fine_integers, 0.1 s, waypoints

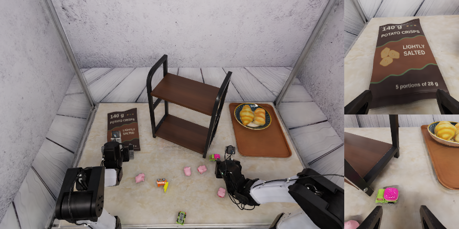R 312 -158 67, 89 -2 -46, -3 -100 -1, 52. L 387 338 73, 87 11 -48, 10 -99 -5, 87. Camera -147 86 893, 67 0 -74, -1 -100 0
31157,-15784,6679,26831,-566,16223,5179,38698,33794,7317,-26285,-865,-15441,8700

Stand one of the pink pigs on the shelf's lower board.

28436,-10657,6638,26804,-6,16683,5069,38698,33794,7318,-26285,-865,-15441,8700
